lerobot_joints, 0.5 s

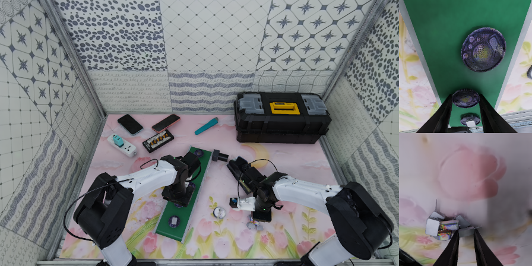R joints 34 91 45 -45 1 -46, 196 -169 14, -1 -1 -100, 98 -18 -1, 22. L joints -37 98 63 -56 -2 -16, 234 133 53, -1 1 -100, -35 -94 0, 43. Camera -111 59 887, 64 0 -77, 0 -100 0
{"right_j1.pos": 33.7, "right_j2.pos": 90.8, "right_j3.pos": 45.4, "right_j4.pos": -44.7, "right_j5.pos": 1.1, "right_j6.pos": -45.7, "right_grip.pos": 25, "left_j1.pos": -37.1, "left_j2.pos": 97.5, "left_j3.pos": 62.6, "left_j4.pos": -55.6, "left_j5.pos": -1.7, "left_j6.pos": -16.1, "left_grip.pos": 49}

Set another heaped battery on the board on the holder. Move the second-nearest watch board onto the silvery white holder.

{"right_j1.pos": 33.5, "right_j2.pos": 83.7, "right_j3.pos": 47.7, "right_j4.pos": -53.6, "right_j5.pos": 1.3, "right_j6.pos": -36.5, "right_grip.pos": 20, "left_j1.pos": -38.2, "left_j2.pos": 95.8, "left_j3.pos": 68.6, "left_j4.pos": -63.1, "left_j5.pos": -1.7, "left_j6.pos": -17.3, "left_grip.pos": 37}
